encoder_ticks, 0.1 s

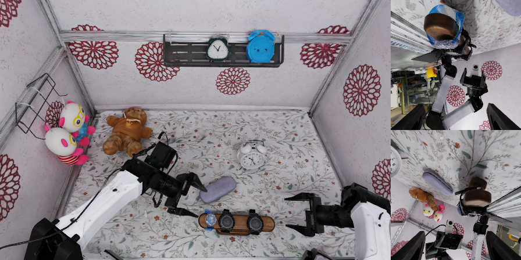R joints -32 60 42 -84 -50 48, 157 -250 150, 31 71 -63, -92 7 -38, 76. L joints -31 78 60 -49 54 -106, 173 42 200, -22 -81 -55, 91 -37 18, 75. Camera -113 64 882, 64 -2 -76, -1 -100 1
1682,2726,2527,1097,1475,2594,76,1697,2939,2736,1486,2659,843,75

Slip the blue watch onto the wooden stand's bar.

1680,2722,2537,1056,1481,2558,76,1701,2946,2735,1443,2671,884,76
